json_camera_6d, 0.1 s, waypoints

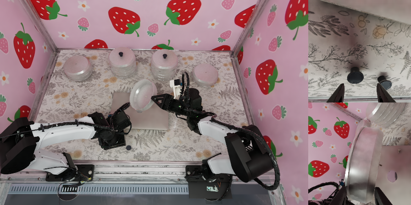R 8 -14 849, -86 -29 43, 38 21 90, 42. L -168 195 870, 10 49 87, 98 -21 0, 48. Camera 891, 2 -50 -87
{"right": {"position": [0.008, -0.014, 0.849], "rotation": [0.347, -0.935, 0.071, 0.382, 0.210, 0.900], "gripper": 0.042}, "left": {"position": [-0.168, 0.195, 0.870], "rotation": [-0.182, -0.847, 0.499, 0.978, -0.209, 0.001], "gripper": 0.048}}

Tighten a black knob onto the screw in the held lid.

{"right": {"position": [0.008, -0.014, 0.849], "rotation": [0.348, -0.935, 0.069, 0.380, 0.208, 0.901], "gripper": 0.027}, "left": {"position": [-0.177, 0.187, 0.868], "rotation": [-0.230, -0.858, 0.459, 0.970, -0.239, 0.040], "gripper": 0.048}}
